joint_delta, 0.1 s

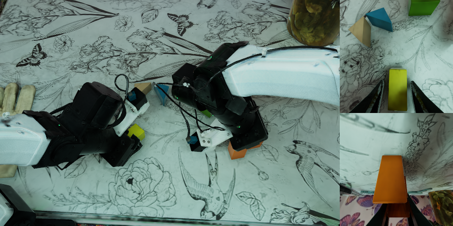R joints 52 108 71 -72 25 -50, 218 -143 59, 16 -48 -86, 96 27 2, 29. L joints -40 73 21 -2 1 2, 214 122 21, 44 -39 -81, -66 -75 0, 55. Camera -133 16 689, 53 3 -85, 5 -100 0

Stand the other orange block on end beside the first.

R499495497472512500489 L500500500500500500499
